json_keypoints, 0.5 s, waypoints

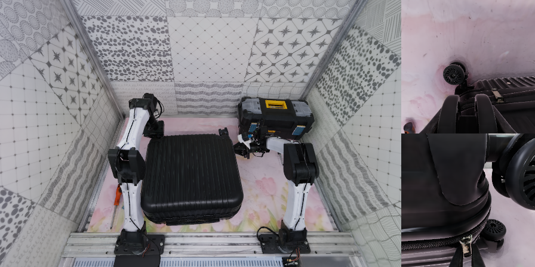R 418 -115 96, 1 98 -21, 100 -2 0, 8. L 454 269 166, 13 -6 -99, 4 -100 7, 45. Camera -106 62 887, 62 -1 -78, -1 -100 1
{"right": {"points": [416.5, -232.1, 121.4, 404.1, -114.5, 96.2, 432.2, -114.9, 96.2]}, "left": {"points": [438.4, 277.0, 284.6, 455.0, 236.7, 168.1, 452.7, 301.6, 163.5]}}

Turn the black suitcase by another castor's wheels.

{"right": {"points": [445.0, -200.9, 122.9, 437.5, -84.3, 93.5, 457.5, -84.9, 93.1]}, "left": {"points": [439.4, 275.0, 283.4, 454.5, 257.2, 165.2, 454.7, 277.2, 163.9]}}
